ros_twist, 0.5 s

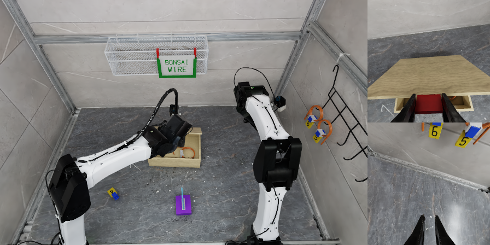R 412 -398 217, 9 -67 -74, -94 -29 15, 17. L 398 -16 213, 76 -4 -64, -10 -99 -6, 36. Camera -129 -58 885, 65 0 -76, -1 -100 -1

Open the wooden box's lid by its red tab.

right_twist: {linear: {x: -0.010, y: 0.083, z: -0.022}, angular: {x: 0.44, y: -0.08, z: -0.14}}
right_gripper: {position: 0.016}
left_twist: {linear: {x: 0.101, y: -0.007, z: 0.054}, angular: {x: -0.01, y: -0.14, z: 0.01}}
left_gripper: {position: 0.033}
